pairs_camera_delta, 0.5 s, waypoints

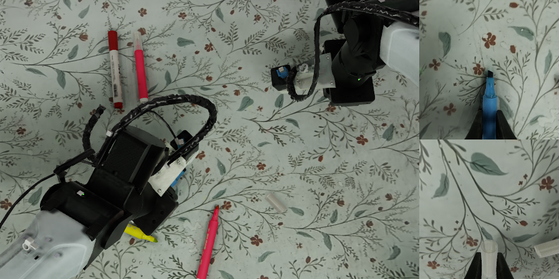R 210 -85 764, 0 22 97, -6 -97 22, 14. L -78 81 731, 28 0 96, 70 68 -21, 14. Camera 750, 0 -26 -97

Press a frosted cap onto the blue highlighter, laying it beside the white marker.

R: position x=-62 y=-8 z=-48 rotation rx=+18.0 ry=-8.9 rz=-16.1 grip=-14 | L: position x=+0 y=-22 z=-57 rotation rx=-6.0 ry=+7.3 rz=-7.1 grip=-14
